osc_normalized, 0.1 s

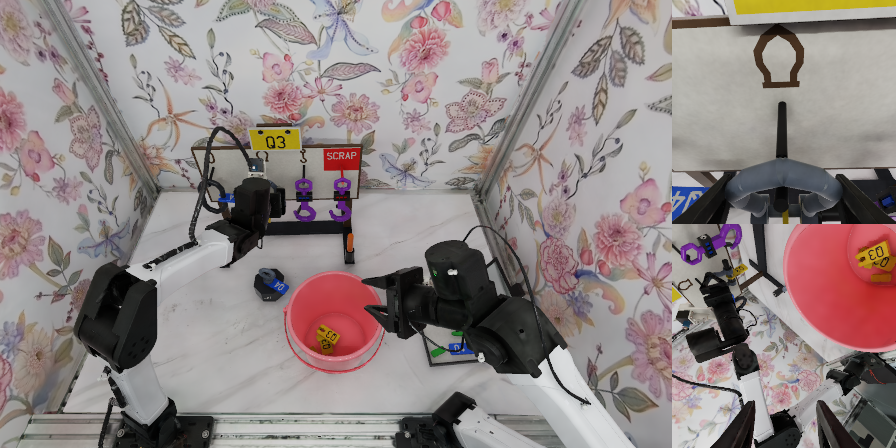R 165 -120 335, 45 70 -56, -72 -9 -69, 44. L 512 127 247, 95 5 -31, 4 -100 -3, 75. Camera -130 -55 880, 64 0 -77, 0 -100 1

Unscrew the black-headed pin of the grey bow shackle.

[0.000, 0.000, 0.000, 0.000, 0.000, 0.000, 0.07, -0.001, 0.001, 0.040, 0.002, 0.004, 0.000, 0.29]
